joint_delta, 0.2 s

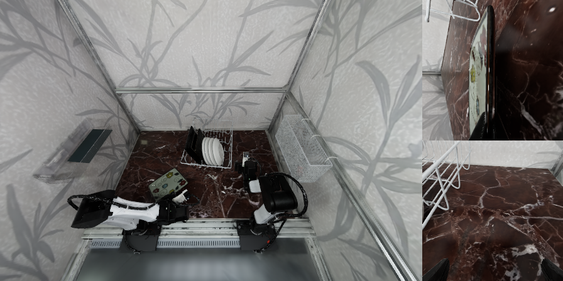R joints 6 91 20 45 10 -1, 376 -291 77, 90 -7 -44, -4 -100 8, 94. L joints -81 77 26 -36 -57 -17, 164 158 70, 83 10 -55, -47 -41 -78, 7. Camera -127 -72 905, 64 1 -77, 0 -100 -1

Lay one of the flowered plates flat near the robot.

L496612464539369471493
